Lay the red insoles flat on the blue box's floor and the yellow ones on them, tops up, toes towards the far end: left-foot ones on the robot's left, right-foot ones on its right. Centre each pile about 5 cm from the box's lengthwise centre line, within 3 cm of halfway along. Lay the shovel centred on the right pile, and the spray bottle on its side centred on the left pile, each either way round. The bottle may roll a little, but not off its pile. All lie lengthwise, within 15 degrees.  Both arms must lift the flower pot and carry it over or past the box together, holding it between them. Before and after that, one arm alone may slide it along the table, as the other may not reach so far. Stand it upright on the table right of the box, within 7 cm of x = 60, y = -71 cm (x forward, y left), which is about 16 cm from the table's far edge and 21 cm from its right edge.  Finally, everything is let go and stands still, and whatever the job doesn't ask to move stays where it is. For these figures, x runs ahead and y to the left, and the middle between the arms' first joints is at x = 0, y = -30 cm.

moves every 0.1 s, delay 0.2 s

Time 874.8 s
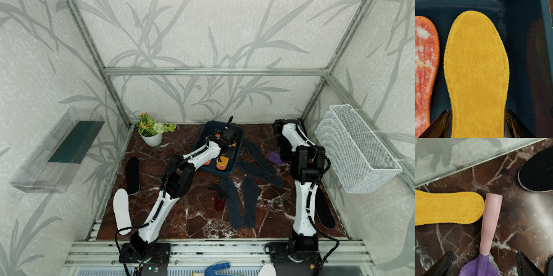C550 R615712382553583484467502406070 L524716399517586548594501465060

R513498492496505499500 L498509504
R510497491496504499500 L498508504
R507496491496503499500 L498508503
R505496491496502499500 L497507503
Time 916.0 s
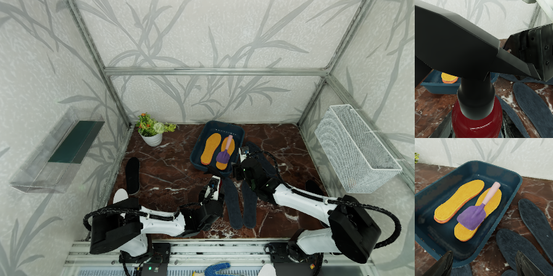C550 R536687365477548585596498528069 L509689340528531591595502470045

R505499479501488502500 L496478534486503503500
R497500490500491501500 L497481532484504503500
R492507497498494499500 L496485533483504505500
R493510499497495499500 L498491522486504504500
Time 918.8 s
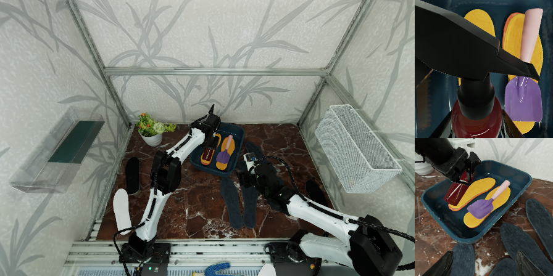C550 R539687357465547581591499540069 L501707401510593536595502468045

L506517521
L505518519
L504518514
L503516512
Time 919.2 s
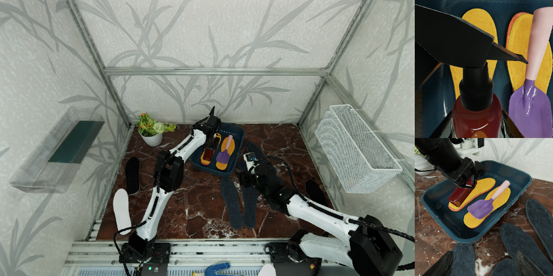C550 R539686357465547581591499540069 L503712406511592538595502468045

L502513509
L502513508
L502513507
L502514508
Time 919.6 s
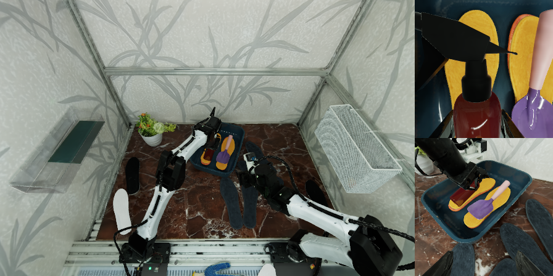C550 R539686357465547581591499540069 L504714407511592538595502468045

L503516508
L502515507
L502512505
L501509504
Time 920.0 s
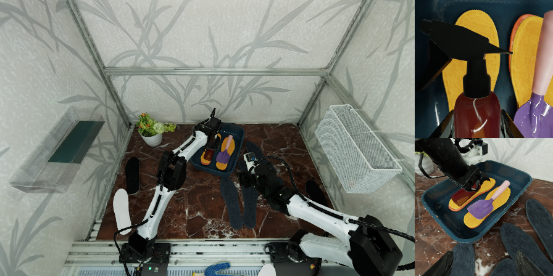C550 R539686357465547581591499540069 L504717409511592538595502468045

L501507503
L501507503
L501507503
L501506503
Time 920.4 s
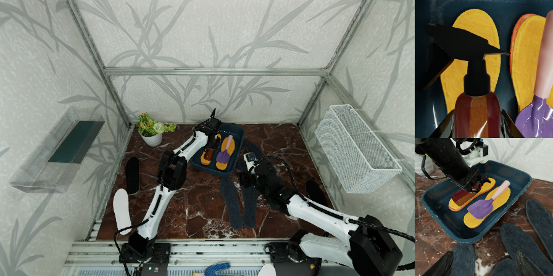C550 R539686357465547581591499540069 L504718409511592538595502468045

L500504502
L500503501
L499503501
L499503501
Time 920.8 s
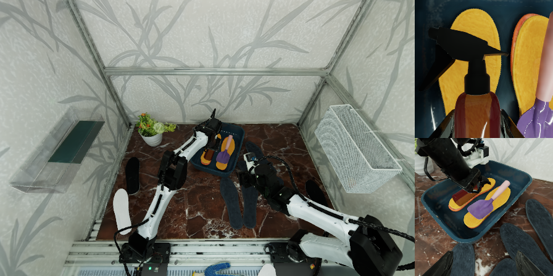C550 R539686357465547581591499540069 L505718409512592538595502468045

L500502501
L500502500
L500502500
L500502500
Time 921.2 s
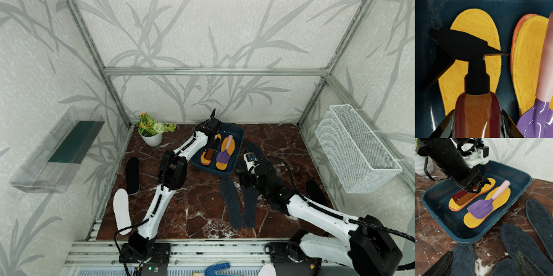C550 R539686357465547581591499540069 L505719409512592538595501468045

L499502499
L499502499
L499502499
L499502499
L499502499
L499502499
L499502499
L499502499
L499502499
L499502499
L499502499
L500499499500501500524
L501496499501501500524
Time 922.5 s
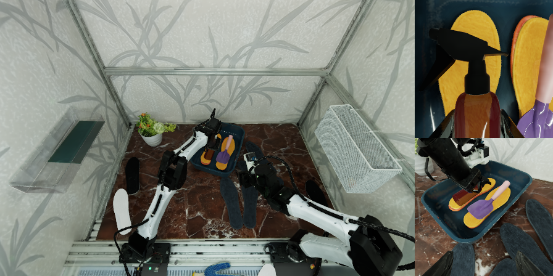C550 R539686357465547581591499540069 L505719410512592538595501468045

L502491499501501499514
L504482501503501498500
L506469502504501498500
L506459500505502497500
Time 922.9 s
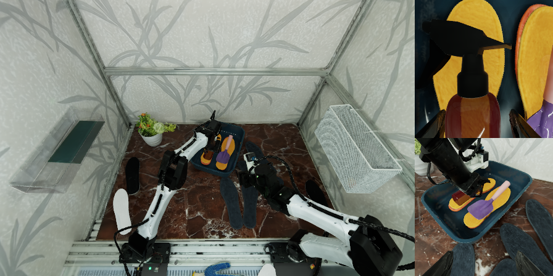C550 R539686357465547581591499540069 L504721409511592537594501467067

L501445496506501497500
L496433493507500497500
L487422489510499496500
L489427492510499496500
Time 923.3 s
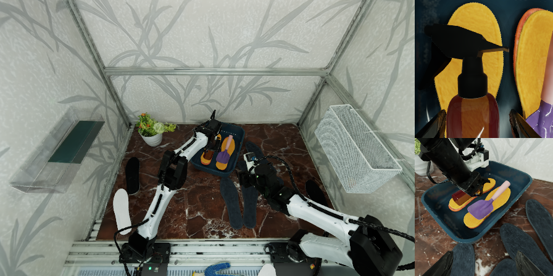C550 R539686357465547581591499540069 L504720409512592537594502467067

L483428494512497495500
L477435498516496494500
L467442492517495495500
L475445497516496495500
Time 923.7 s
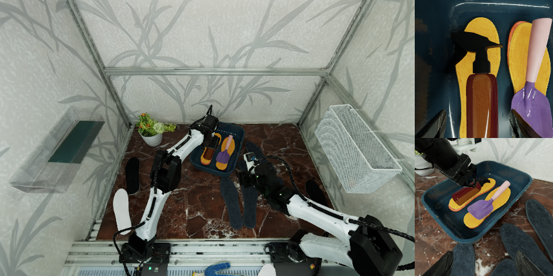C550 R539686357465547581591499540069 L499708405513590542595501468067

L476442505521496494500
L474445508523496493500
L473454501520496495500
L468454505521495495500
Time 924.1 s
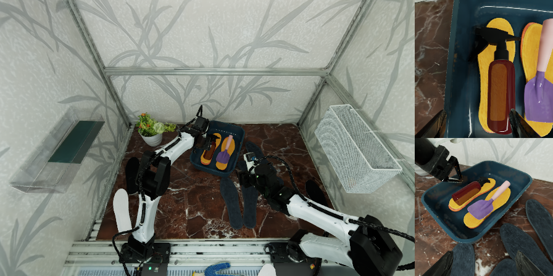C550 R539686357465547581591499540069 L489704401513586550596501473067

L467453509523495494500
L465456506523495494500
L463458507523495495500
L464458509524496495500
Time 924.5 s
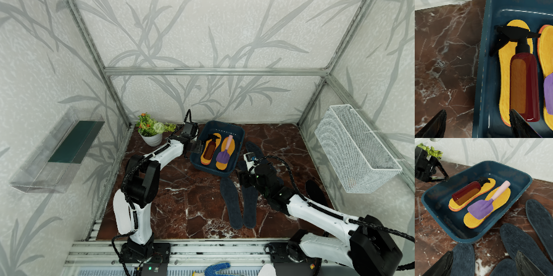C550 R539686357465547581591499540069 L475703399511580558598502479068

L464459509524496495500
L464461509524497495500
L464461510524497495500
L465461510524498495500
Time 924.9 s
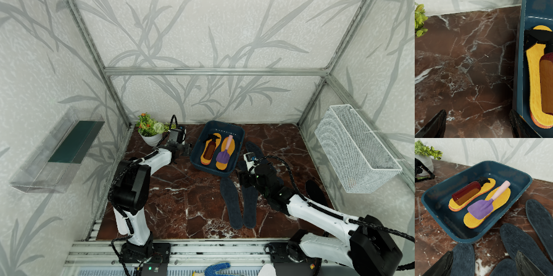C550 R539686357465547581591499540069 L460704398507573568599503487068

L466462511524498496500
L466463511525498497500
L466463511525498497500
L480460511521500498500
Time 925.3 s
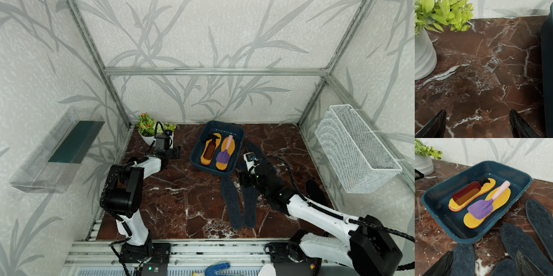C550 R539686357465547581591499540069 L446707398504565576600502494068

L479461512521500498500
L476464513521500499500
L467473509521499499500
L474476509517499500500
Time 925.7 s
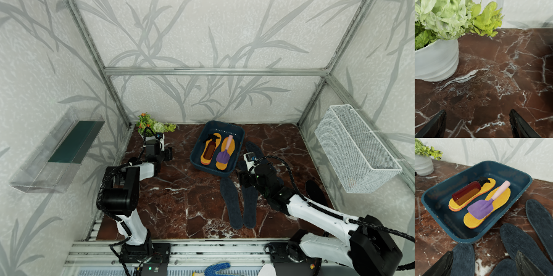C550 R539686357465547581591499540069 L436706398502555583600501498068

L477479510517499500500
L476478512518500500500
L468480511519499500500
L473479509516499500500
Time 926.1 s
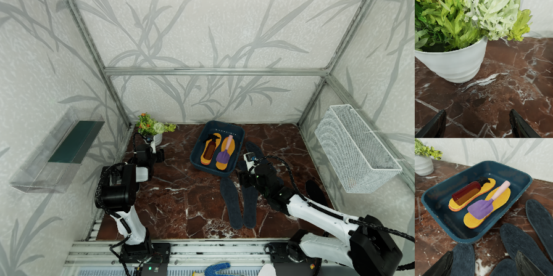C550 R539686357465547581591499540069 L425708399498547588600500503068

L475477511516499501500
L477475514517500502500
L474478514517499502500
L474478512516499502500
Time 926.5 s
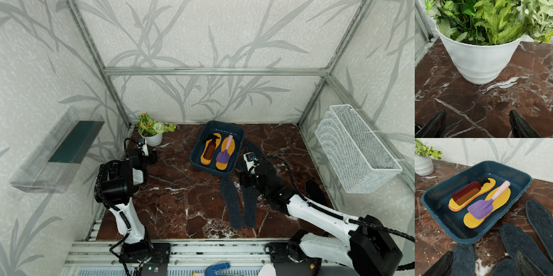C550 R539686357465547581591499540069 L414711399494541591600498508068

L479473514516500502500
L484468516516501502500
L486468517515501502500
L488469516514501502500
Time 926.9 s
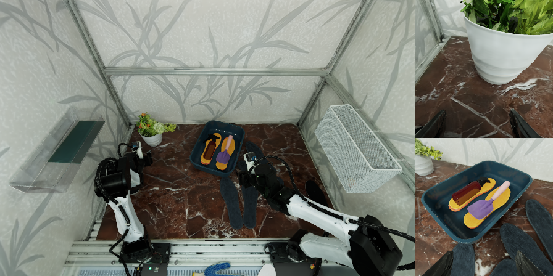C550 R539686357465547581591499540069 L405715399490536593599497512068

L490471515513501502500
L492472513512501502500
L492473513511501502500
L492472513511500502500
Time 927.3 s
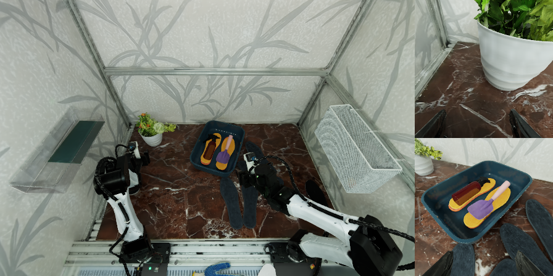C550 R539686357465547581591499540069 L401715401489531594599498513068

L491472513511500502500
L494473512510501501500
L496473511509501501500
L499472511509501501500
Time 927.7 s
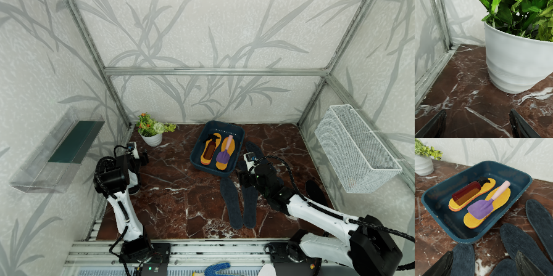C550 R539686357465547581591499540069 L399715402487529595599498514068

L500472511509502501500
L500473511508502501500
L500474510508502501500
L500476508507501501500
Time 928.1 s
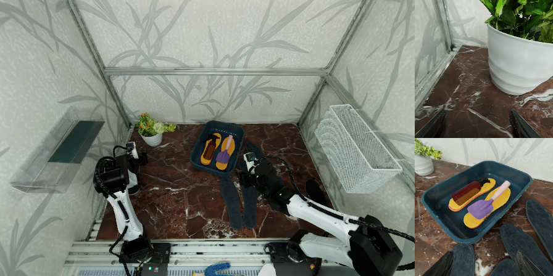C550 R539686357465547581591499540069 L399714402488527595599497514068

L501482505505501501500
L501487503503500501500
L501488502
L501490502
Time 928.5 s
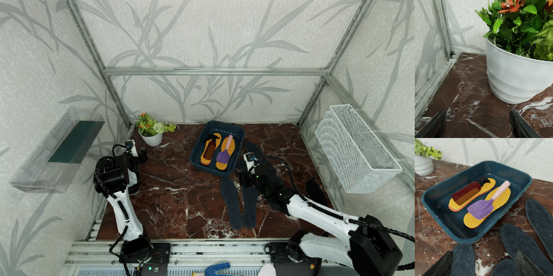C550 R539686357465547581591499540069 L399711404488523596599497513068

L501492501
L501498500
L500501500
L500502500
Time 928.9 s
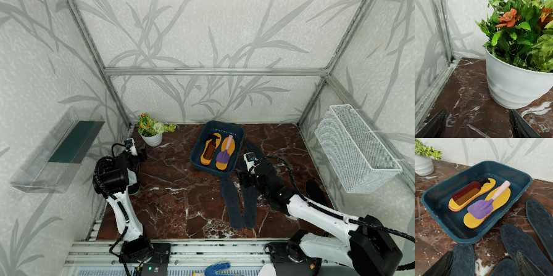C550 R539686357465547581591499540069 L398708404488521597599498513068

L499502500
L499502499
L499502499
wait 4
L500502500
hold
hold
hold
R487500505502500500524 L496503508501497498460
R475500510503499501524 L491504517503493497460
R463499516504499501513 L488507523504493496471
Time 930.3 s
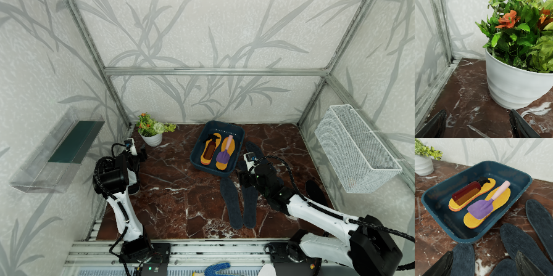C550 R539687358465547581592499540080 L398707405488521597599498513050

R457495517506499503500 L490516524503494495491
R458491518507500505500 L490520520501495494495
R458490519507500505500 L490520522501499494500
R458491519507500505500 L490518524501503493500
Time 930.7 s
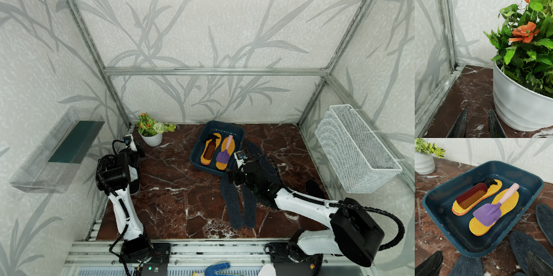C550 R527689363464546581591497542093 L394708412483517597598494519021

R456492519507500505500 L491522526499506493500
R468493512506500504500 L496525517497506493500
R468495512505500504500 L498528518496510493500
R466495513505500503500 L500529523496515492500
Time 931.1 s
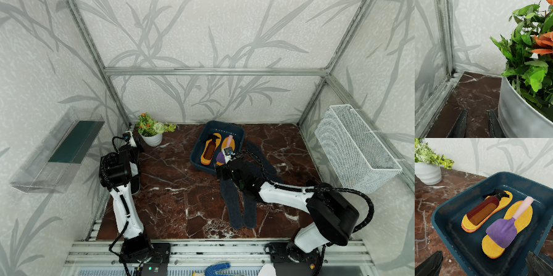C550 R514688369463541583591497542093 L392707422486512598598490516021

R465496513505500503500 L501528524496516492500
R462498512504499503500 L503528522495519492500
R462499512504499503500 L506529519494521492500
R466499512504499502500 L507528515494520493500
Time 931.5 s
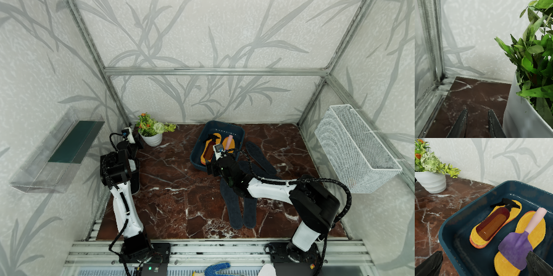C550 R504687374462536585591497542093 L391709430499511599599486503021

R464500511504499502500 L507528512494520493500
R463501512504499502500 L509528510493521494500
R467501510504499502500 L508527508493518494500
R465503510504499501500 L508526505493518496500
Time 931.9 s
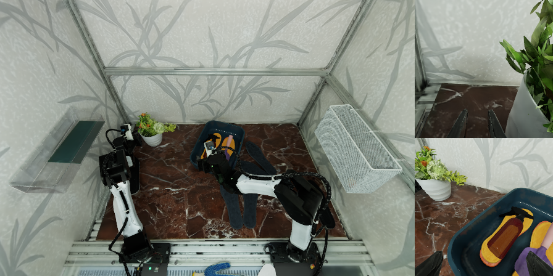C550 R493687379461532586591498542093 L393710437517510598597483485021

R464504510504499501500 L508525503493517497500
R468503509504499500500 L506525501493514498500
R466505508504498500500 L506523499494512498500
R464506509504498499500 L506522498494512499500
